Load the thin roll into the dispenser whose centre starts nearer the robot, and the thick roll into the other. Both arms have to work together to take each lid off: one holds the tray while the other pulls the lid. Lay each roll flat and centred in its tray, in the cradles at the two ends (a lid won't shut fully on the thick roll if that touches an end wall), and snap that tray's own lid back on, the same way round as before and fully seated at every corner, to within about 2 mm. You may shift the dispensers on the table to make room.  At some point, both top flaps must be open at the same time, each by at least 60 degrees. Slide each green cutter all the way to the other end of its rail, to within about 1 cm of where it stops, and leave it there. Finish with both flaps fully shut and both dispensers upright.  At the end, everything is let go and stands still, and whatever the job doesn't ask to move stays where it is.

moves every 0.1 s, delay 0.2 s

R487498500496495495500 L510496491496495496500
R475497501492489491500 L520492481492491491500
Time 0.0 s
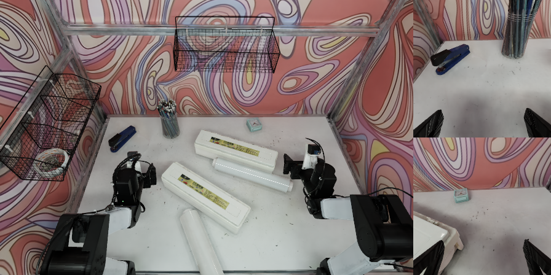C550 R590690387493524597600505506094 L437695378488537592599507510094

R465490503490484487500 L529485476490486487500
R460482506490482485500 L530481477488483486500
R471487503493486488500 L514492483489483490500
R472496500490486487500 L511503479486482491500
R470503499487484486500 L514509475484480490500
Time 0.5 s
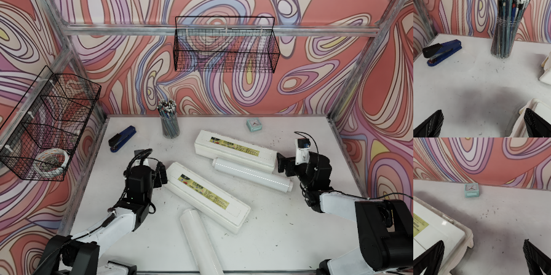C550 R583688388486532593599498516094 L448689373488543590599497514094

R463499502486481484500 L525502474484479488500
R459495503487479484500 L529496474485479487500
R460502501486479483500 L525501471483477488500
R461512498483479482500 L522506468482476489500
R461515496482480481500 L523506467482476489500
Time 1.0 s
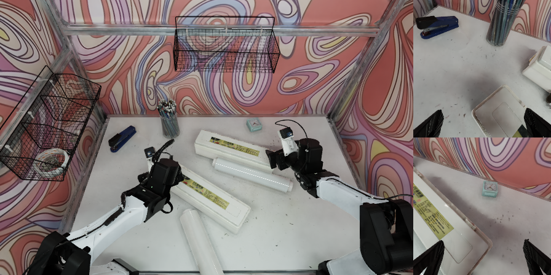C550 R569682392474547584591484537094 L463686367483560578593484533094

R462512496482480482500 L523504466483476490500
R463508496483480482500 L523502468483477490500
R465507496483480482500 L524500469484478490500
R477509493487485486500 L513502475487483494500
R477510493486485486500 L516505475486483494500
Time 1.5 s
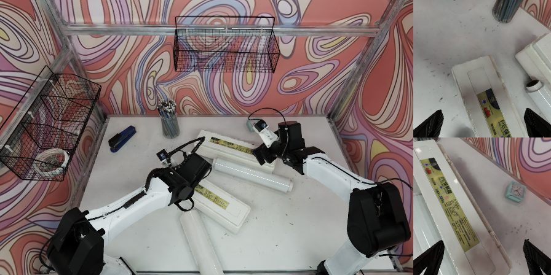C550 R555683395467564569577476559094 L477685359481575563581477553094

R476511494485484485500 L521507476485483493500
R479507498488487488500 L518506480488487495500
R477508496489487488500 L518510480488488495500
R481512492488488488500 L514512480488488496500
R480512496489488488500 L517512483488489495500
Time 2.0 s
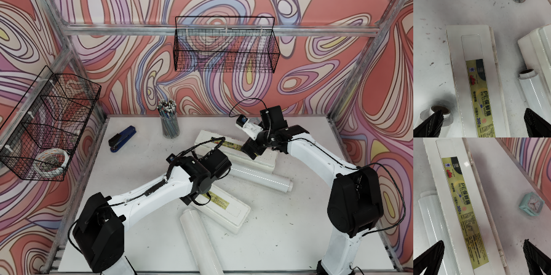C550 R542683398467578553560474576094 L490686354482586548565474571094

R486511495491490490500 L512510485491492497500
R490513492491491491500 L503506487493494500500
R491513493491492492500 L498503490495497502500
R490511496493493493500 L496501492496498503500
R489512496493493493500 L495501493497499504500
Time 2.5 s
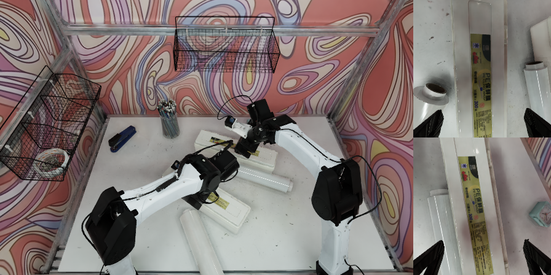C550 R536685399469585542548476584094 L496689351485591538555476580094

R491512494493494493500 L495501493497500504500
R492510495494494494500 L495501493497500504500
R493510494494494494500 L496501495497500504500
R493510495494494494500 L497501496498500503500
R494508495495495495500 L498501498
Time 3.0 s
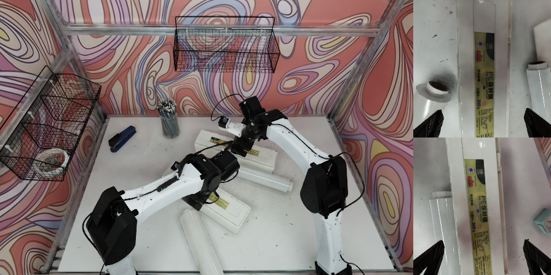C550 R532687400472589536541477588094 L496689349484592536555478581094

R496508493496497496500 L498500499
R499507492496498497500
R499506493497498498500
R499505494497498498500
R499505494497498498500
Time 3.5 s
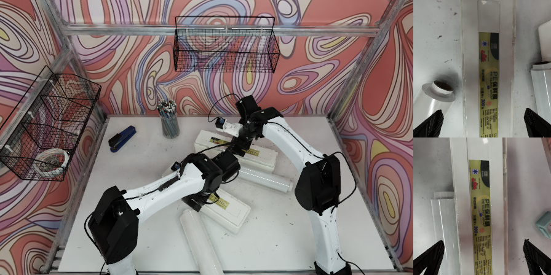C550 R530688400473591533538478590094 L495690349482592535555480581094

R499505495498498499500
R498503497
R499502499
R499502500
R500502500
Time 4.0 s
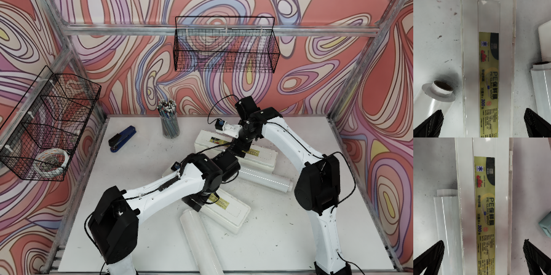C550 R530689399474591531536479591094 L495690349482592535555480581094

hold
hold
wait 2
R498501502503499499500 L504503503503500498500
R497502505506498499500 L509507504506500496500
R497510505507498499500 L508515503506500496500
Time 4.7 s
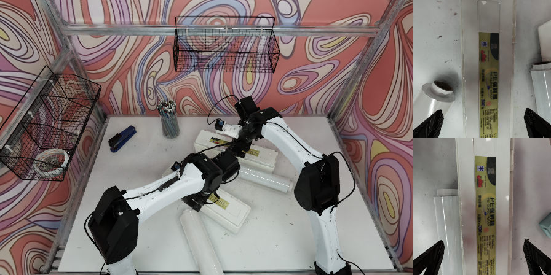C550 R530689399474592531536479591094 L495690349482592535555480581094

R497513506508499499500 L506520501506500497500
R498510506508500500500 L505519501505500497500
R498502508509500501500 L504518502504500496500
R500500509507500501500 L506512505503500496500
R503502508505500500500 L507509507502500497500
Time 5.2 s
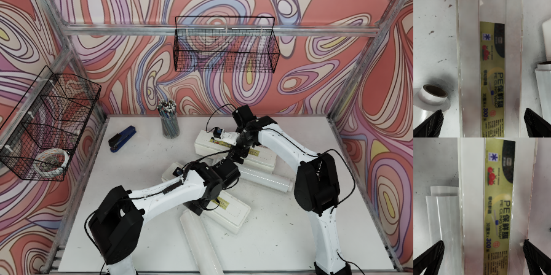C550 R529698398476592531533478592094 L496697349483591538555477580094

R506502509502501500500 L508505509
R509502512500501501500 L508506510499500500500
R508504510495501502500 L506509508494500504500
R507506508491501504500 L505509506491501505500
R505503503492500504500 L500507501491501505500
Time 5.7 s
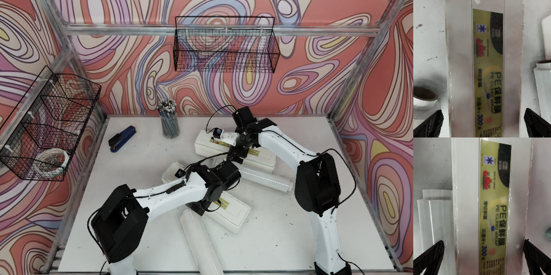C550 R529700401475590534533475591094 L499700351485590540555474579094

R503504497490500504500 L496509497489501506500
R501504494488499505500 L497509496487501507500
R500502496489500505500 L497509495487501507500
R501504497488500505500 L497510495487501507500
R503504498486500505500 L498510496486501507500
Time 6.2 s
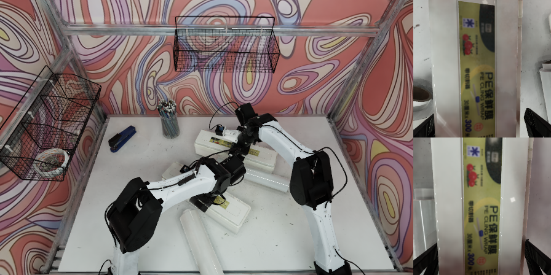C550 R530702403472592526534484593094 L500702353479592534556482581094

R503502499488500504500 L498508497487501506500
R504502496491500503500 L498506496490501504500
R505501492493500501500 L497504496493501502500
R504498494496500501500 L497503495495501501500
R502497497 L498503496495501501500
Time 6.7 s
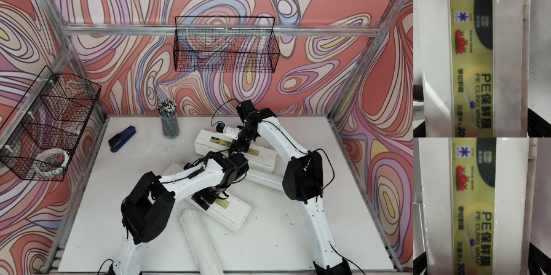C550 R530704405467593516534497594094 L500704353472593524556496582094

R502498499 L497503496495501501500
R502498499 L498503497496500501500
R502498499 L498502497
L499501498
hold
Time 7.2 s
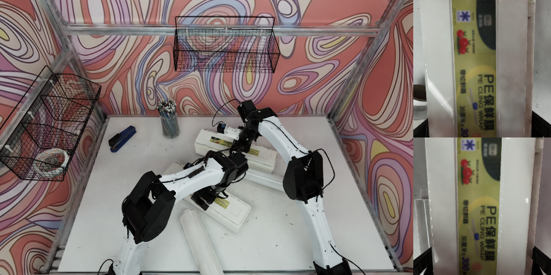C550 R531704403466593512534500594094 L500705353471594521557499582094

hold
hold
R500499500500500500482 L500500500500500500482
R500499500500500500482 L500500500500500500482
R499499500500500500489 L500500500500500500488
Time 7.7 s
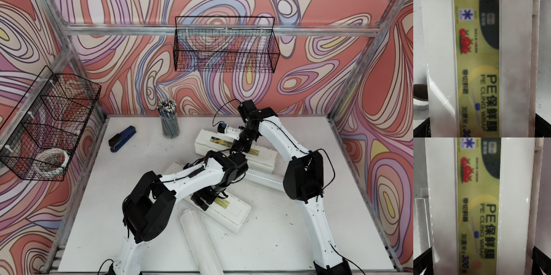C550 R531704403466593512534500594091 L500705352471594520557500582091

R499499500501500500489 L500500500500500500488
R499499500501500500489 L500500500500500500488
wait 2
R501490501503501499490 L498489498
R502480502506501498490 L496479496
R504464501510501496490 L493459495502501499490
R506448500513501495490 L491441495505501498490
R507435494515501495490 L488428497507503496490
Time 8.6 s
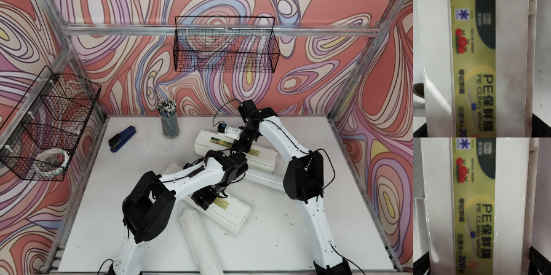C550 R531704403466593512534500594088 L499704352471594518557502582088

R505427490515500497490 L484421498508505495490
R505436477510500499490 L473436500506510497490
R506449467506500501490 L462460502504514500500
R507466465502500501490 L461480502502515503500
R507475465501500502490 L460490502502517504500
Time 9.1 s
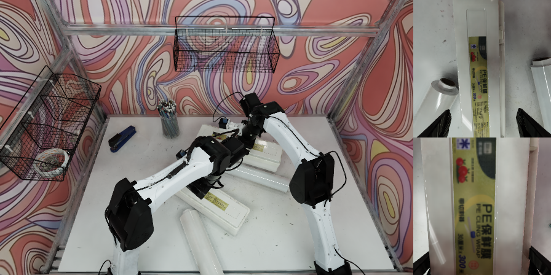C550 R533690398471594519534491594088 L495682351478594525561494579076

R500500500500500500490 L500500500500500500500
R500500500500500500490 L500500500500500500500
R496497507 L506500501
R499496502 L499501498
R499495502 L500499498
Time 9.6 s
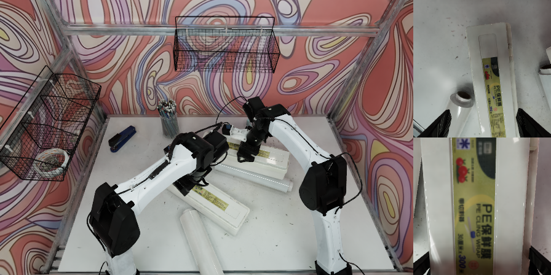C550 R536688389473595514533496594088 L486680352476594523567498574076

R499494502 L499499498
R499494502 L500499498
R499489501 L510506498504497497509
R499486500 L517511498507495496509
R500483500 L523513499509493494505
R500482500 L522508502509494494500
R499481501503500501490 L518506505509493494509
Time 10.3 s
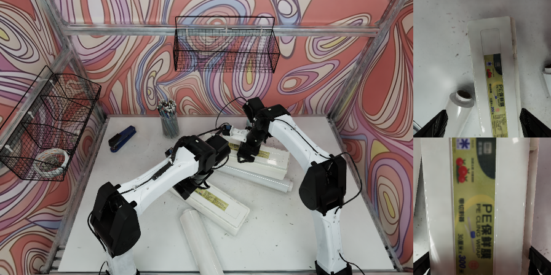C550 R536689389473595513533496594088 L487682350476594522566499575084

R499482502503500501490 L515507505509493495509
R499483503 L513508503508494496506
R498483503 L512507502508495497500
R498486503 L511505503508495497500
R499490503 L510505503508495497500
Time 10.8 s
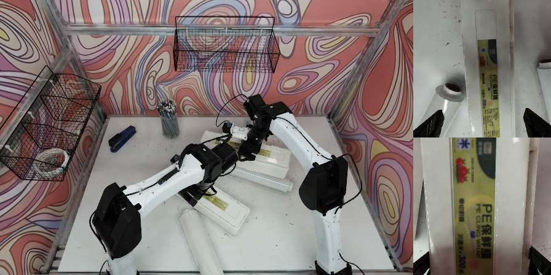C550 R536685388473595514533496594088 L493687349480594527561491579093

R499493502 L510505503507496497500
R498494503 L510504503507496497500
R498497503 L508501504506497498500
R498498503 L506500504505498498500
R499500502 L504499504505498499500
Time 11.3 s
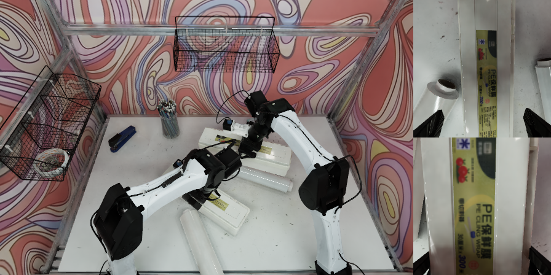C550 R536681389472595515533495594088 L496689348481593530558486580093

R498500503 L503499504504498499500
R498499503 L502500503504499500500
R498499503 L503500503504499500500
R498499503 L502500502503499500500
R499499502 L502499502
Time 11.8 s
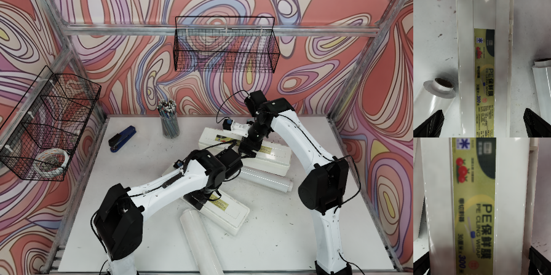C550 R536681389472595515533495594088 L497689349481593532557484581093

hold
hold
hold
hold
hold
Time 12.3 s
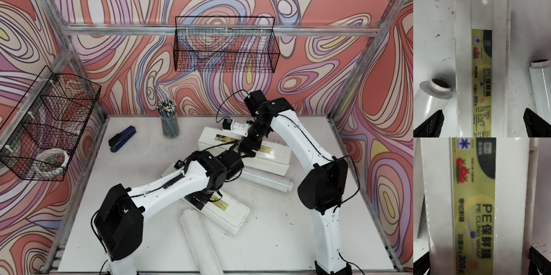C550 R536681389472595515533495594088 L497689349481592534556482581093

L501506501501501498500
L501511501503502497500
L501518501504502497500
L503517503505502496500
L505513505505501495500
L506512505505501495500
L506507506504501496500
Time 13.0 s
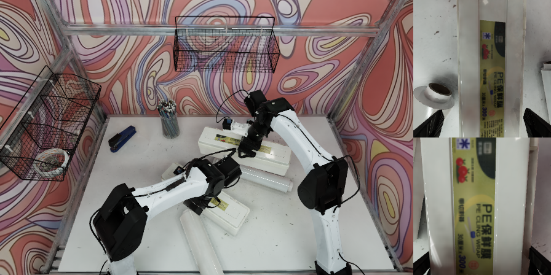C550 R536681389472595515533495594088 L496697348480592534556482581093

L506506506503501497500
L507502508501501498500
L507502510499501500500
L505505508496502502500
L504506507494502504500
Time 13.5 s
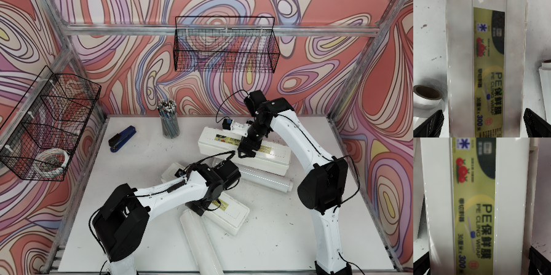C550 R536681389472595515533495594088 L497700350484591537555477580093

L500506502490502506500
L498507498488502507500
L497506498489501506500
L498507499488501506500
L498507500487501507500
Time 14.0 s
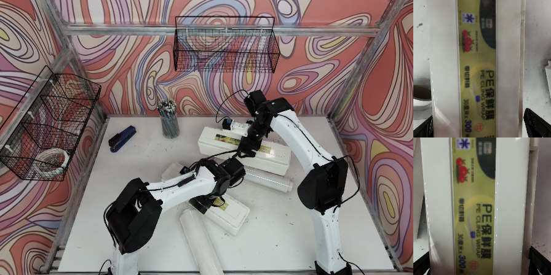C550 R536681389472595515533494594088 L500703351479592532557485581093

L498505500488501506500
L497503499492501503500
L497501499495501501500
L497500499496501500500
L497500499496500500500
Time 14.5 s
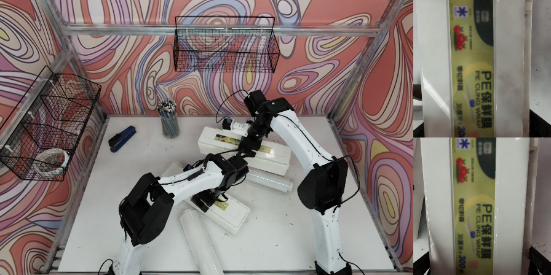C550 R536681389472595515533494594088 L500705352472593524558497581093

L498500499496500500500
L498500499496500500500
hold
L499502498
L500502498
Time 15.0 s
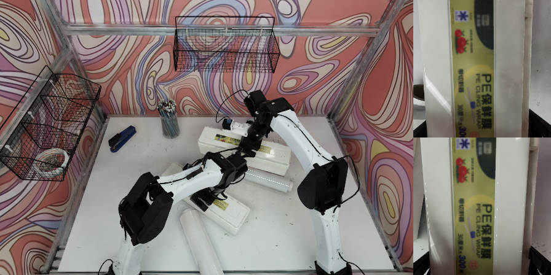C550 R536681389472595515533494594088 L499704352473594522558498581093

hold
hold
hold
hold
L500500501501500500482
L500500501501500500482
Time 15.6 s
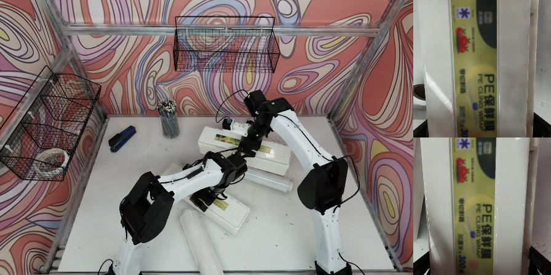C550 R536681389472595515533494594088 L499705351472594520558500581093

L500500501501500500488
L500500500501500500489
L500500500501500500489
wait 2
L498491499
L496481497
L495471496
L494460496501500499490
L494447497503501497490
L493439496505501496490
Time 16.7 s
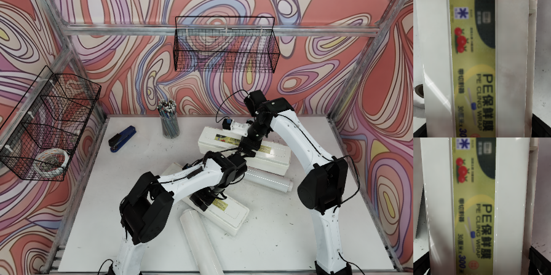C550 R536681389472595515533494594088 L499704351471594519558502581088

L492441495505501496490
L485442496504504497490
L479445498504507499490
R501500492499500502490 L467455500503513500490
R502499484499500504490 L457463504503517500490
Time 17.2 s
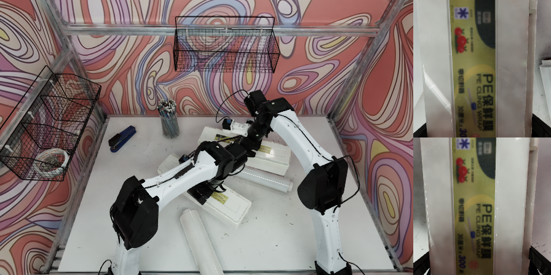C550 R536681389472595515533494594088 L498688350475594522559497580088

R502496482500500505490 L459473504503516500490
R502485478503501507490 L460483505503518501490
R501479476505501509490 L464489506503520500490
R502481473504501508490 L465492507503520500490
R502485470503500507490 L463492509504520499490
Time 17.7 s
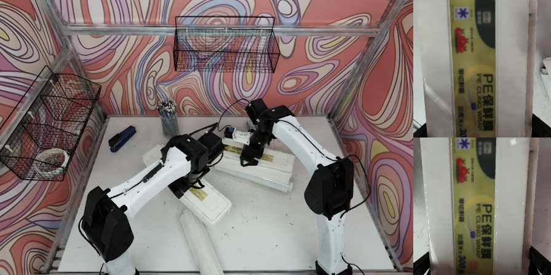C550 R538687383474596510533499595088 L484679351478594525569497572088

R502490468502500506490 L464494510504521499490
R503494465501500506490 L465497510504521499490
R503494463501500506490 L466502512504521499490
R503493463502500506490 L469506514505521499490
R502492467502500505490 L474506514505520499490
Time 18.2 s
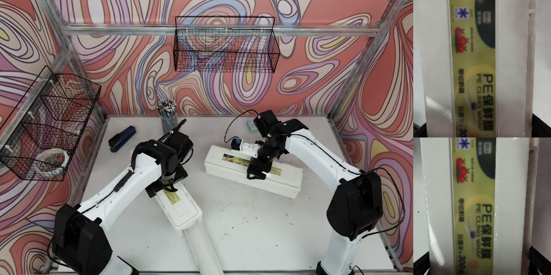C550 R543686367471595511533500594088 L464682351480595525583503556088

R502497469501500505490 L479512516507518498490
R501504471501501505490 L483517518508516498490
R501508474500501504490 L487518517509513497490
R501515476500501504490 L491518518509510497490
R499519481502500504490 L494516520511509497490
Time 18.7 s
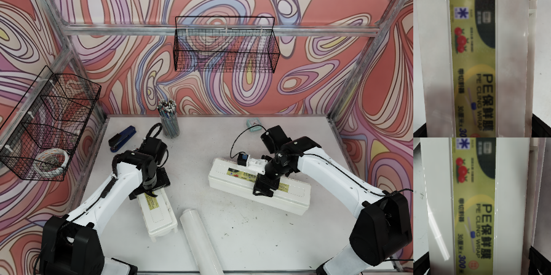C550 R546688353470595511533500594088 L450692351483596523591506542088

R499518485502501505490 L497511520511507497490
R497517490502501504490 L500508519511505497490
R495513496503501505490 L503504518511504497490
R494511499503500505490 L504504516510503497490
R495505500503500504490 L504501513508502497490
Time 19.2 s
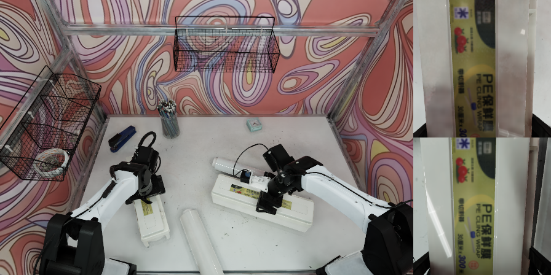C550 R548697344470595509533502594088 L446702352485596525593505535088

R494503502503500504490 L503501510507502497490
R494502503503500504490 L503502508506502497490
R495504502502500504490 L503503506505502497490
R495504501501500503490 L503504506505501498490
R496504500501500503490 L503504506504501498490
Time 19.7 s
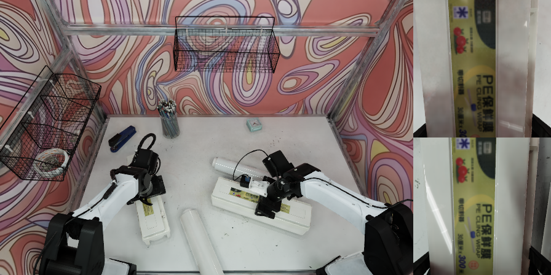C550 R548702343469594511533500594088 L447705353486595529594503535088

R497505499 L503503506504501498490
R498507497 L503503506504501498490
R499506497 L503503506504502498490
R500505496 L503503506504501498490
R500505497 L503503506503501498490
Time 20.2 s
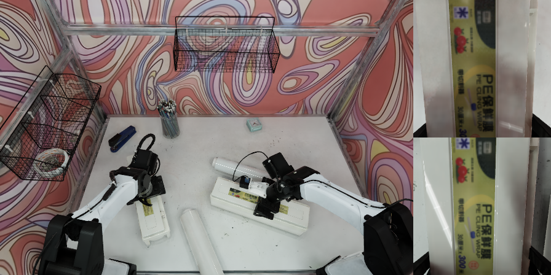C550 R547704343466593513533499594088 L446705353486594530594502535088

R500505497 L503503506503501498490
R500505497 L503503506503502498490
R500505497 L503503506503501498490
R500505497 L503503506503501498490
R500505497 L503503506503501498490
R500505497 L503503506503501498490
R500505497 L503503506503501498490
R500505497 L503503506503501498490
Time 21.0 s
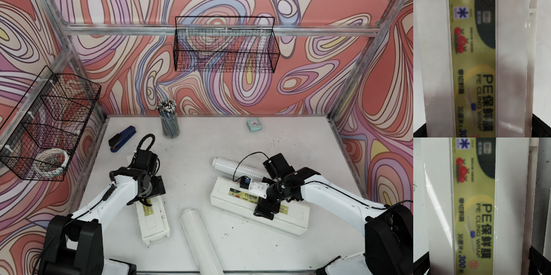C550 R547704343466593514533498594088 L446705353487594530594502535088

R500505497 L503503506503501498490
R500505497 L503503506503501498490
R500505497 L503503506503501498490
R500505497 L502502503502501499490
R500505497 L501501501
R500505497 L501501501501500499514
R500505497 L501501501501500499506
R500505497 L501501501501500499505
R500505497 L501500502
R500505497 L501499503
R500505497 L501499503
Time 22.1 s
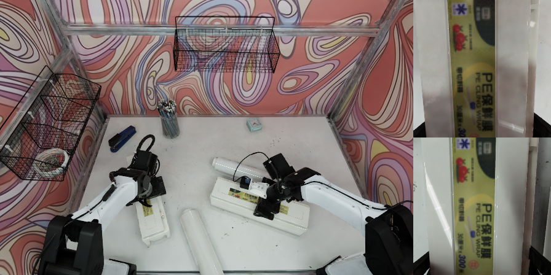C550 R547704343466593514533498594088 L446705353487594530594502535093

R500505497 L501498502
R500505497 L501499502
R500505497
R500505497
R500505497 L499496499
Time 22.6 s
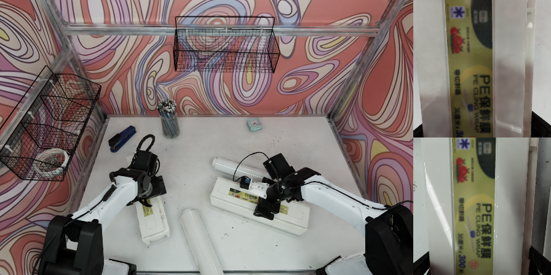C550 R547704343466593514533498594088 L447705353487594531594501535093

R500505497 L499492497
R500505497 L497486496
R500505497 L496481495
R500505497 L495470494
R500505497 L495461494
R500505497 L499456496502504500500
R500505497 L503456496502506499500
R500505497 L513467502503513498500
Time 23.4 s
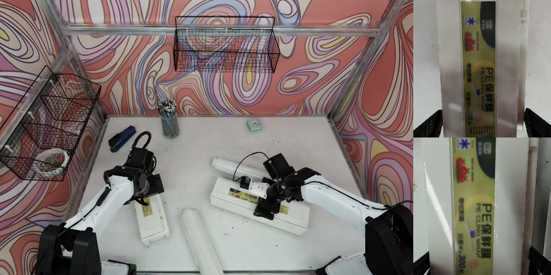C550 R547704343466593514533498594088 L445698352488594532594500535093

R500505497 L521478506504519496500
R500505497 L527486507505524495500
R500505497 L529487508507527494500
R500505497 L531486509509529493500
R500505497 L532487508511530492500
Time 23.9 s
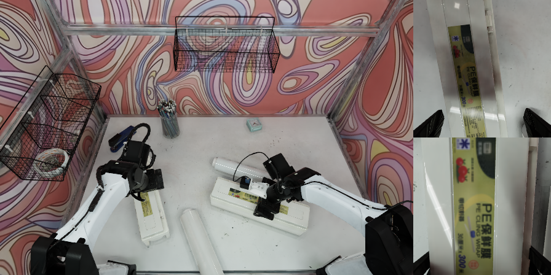C550 R547704343466593514533498594088 L449690354497594535598495520093

R500505497 L532490506511530492500
R500505497 L531492505510530492500
R500505497 L531492505510530492500
R500505497 L531491506511530492500
R500505497 L530493505511530492500
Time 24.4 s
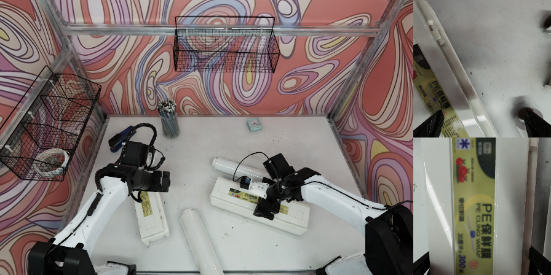C550 R547704343466593514533498594088 L459689355518590541598486487093

R500505497 L529494505511529491500
R500505497 L529496505511529491500
R500505497 L529498504510530491500
R500505497 L530499503510530491500
R500505497 L529499503510530491500
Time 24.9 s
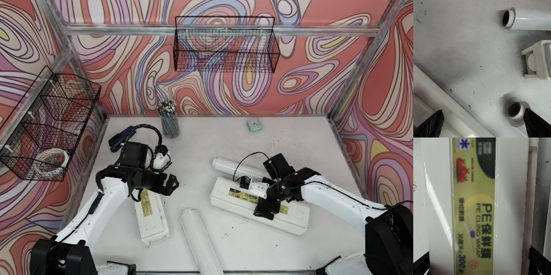C550 R547704343466593514533498594088 L467688357538583540588481457093

R500505497 L529499503511530491500
R500505497 L529500502511530490500
R500505497 L529499503511530490500
R500505497 L529498503511530489500
R500505497 L529496504512530489500
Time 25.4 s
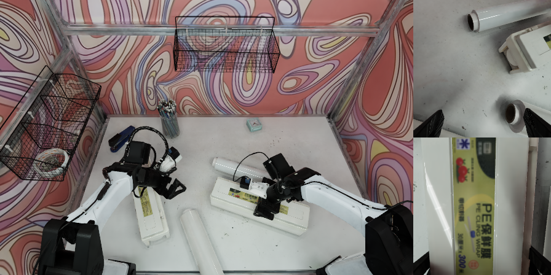C550 R547704343466593514533498594088 L477691357558576529565478427093

R500505497 L529494505513530488500
R500505497 L529494504514530488500
R500505497 L529495502513530488500
R500505497 L529497499512530488500
R500505497 L530498497511531488500
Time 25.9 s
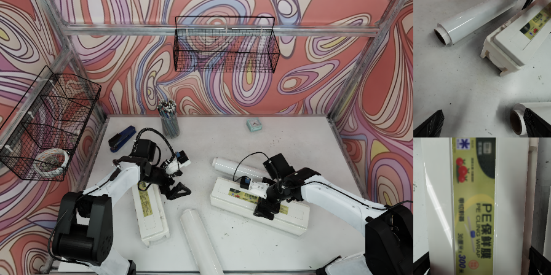C550 R547704343466593514533498594088 L484695358571569515539479410093

R500505497 L530500495510531488500
R500505497 L529501494509531488500
R500505497 L527501493508529489500
R500505497 L525500492506527489500
R500505497 L522498490504522490500
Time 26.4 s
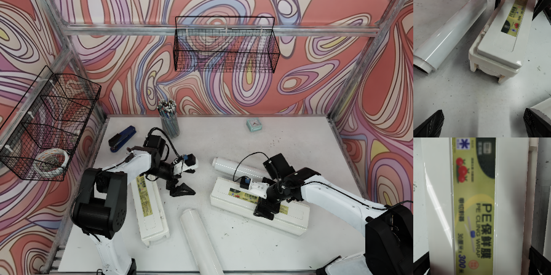C550 R547704343466593514533498594088 L492699361579561496502491400093

R500505497 L518496490502518491500
R500505497 L516496490501515492500
R500505497 L515495493500513493500
R500505497 L515496493499512493500
R500505497 L515497493498512494500
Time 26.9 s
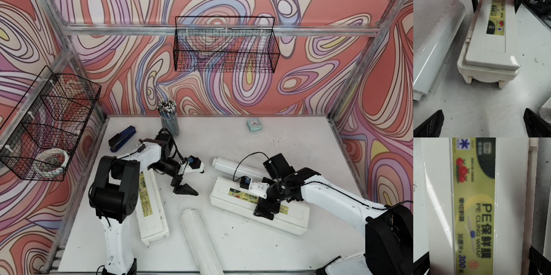C550 R547704343466593514533498594088 L498702362580557482478500402093

R500505497 L514497492497511494500
R500505497 L512496491496508495500
R500505497 L509494489495505495500
R500505497 L508493489495503496500
R500505497 L508492491495502496500
